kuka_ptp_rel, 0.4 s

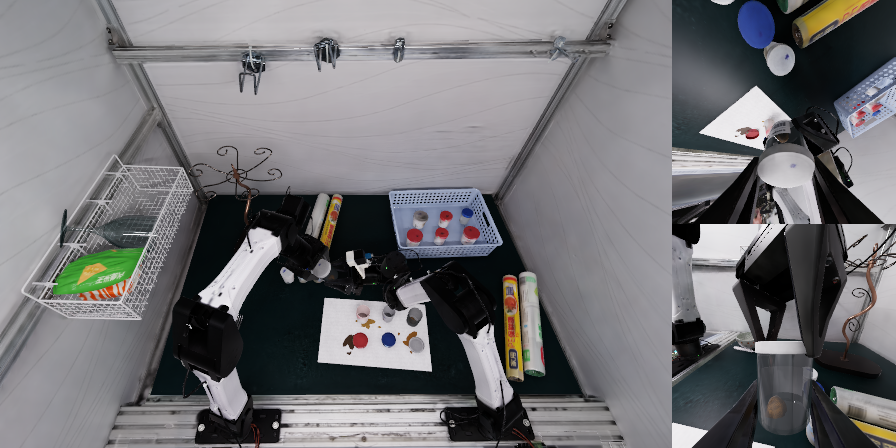R joints 32 132 64 79 -61 7, 344 85 134, -6 99 10, 100 5 5, 45. L joints -21 102 96 -68 23 -74, 341 107 179, 8 -45 -89, 75 -55 35, 53. Camera -83 62 905, 62 0 -78, -1 -100 -1

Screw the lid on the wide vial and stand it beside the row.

R: PTP_REL {A1 0.05, A2 0.02, A3 -0.23, A4 0.27, A5 0.05, A6 0.00}
R: GRIP(31.9)
L: PTP_REL {A1 -0.12, A2 -0.31, A3 -0.59, A4 0.55, A5 -0.08, A6 33.13}
L: GRIP(47.2)
